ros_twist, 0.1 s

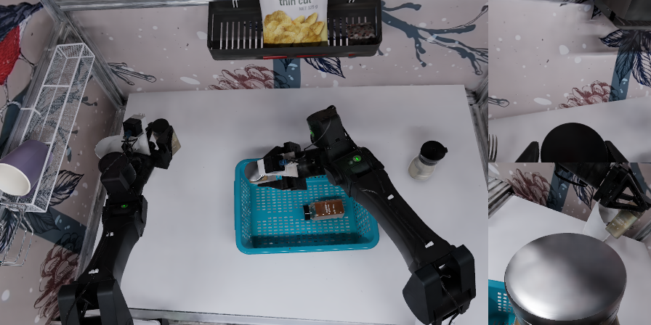R 362 60 264, -3 91 -41, 94 17 30, 43. L 477 316 264, 97 -22 -12, -22 -97 5, 46. Camera -1 -2 1057, 44 12 -89, 6 -99 -10

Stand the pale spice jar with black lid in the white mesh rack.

right_twist: {linear: {x: 0.055, y: 0.040, z: 0.018}, angular: {x: 0.23, y: 0.04, z: -0.01}}
right_gripper: {position: 0.000}
left_twist: {linear: {x: -0.001, y: 0.072, z: 0.117}, angular: {x: 0.03, y: 0.00, z: 0.48}}
left_gripper: {position: 0.002}
